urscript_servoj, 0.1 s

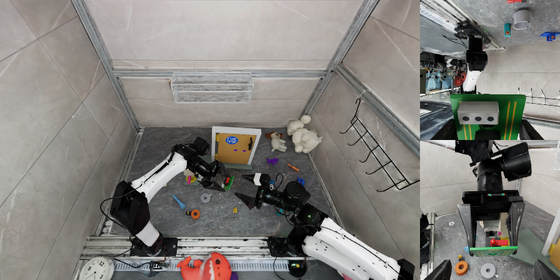R joints 45 36 26 6 -21 -1, 167 -63 282, 42 90 -8, 90 -43 0, 80. L joints -34 93 78 -58 60 -109, 198 -2 242, -35 -81 -47, 91 -40 2, 59. Camera -120 63 901, 64 0 -77, 0 -100 0
servoj([0.7774, 0.6284, 0.4480, 0.0982, -0.3642, -0.0210]) # right
rq_move(36) # right
servoj([-0.5874, 1.6193, 1.3690, -1.0141, 1.0433, -1.9075]) # left
rq_move(92) # left

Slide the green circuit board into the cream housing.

servoj([-0.5849, 1.6279, 1.3819, -1.0367, 1.1025, -1.8851]) # left
rq_move(204) # left
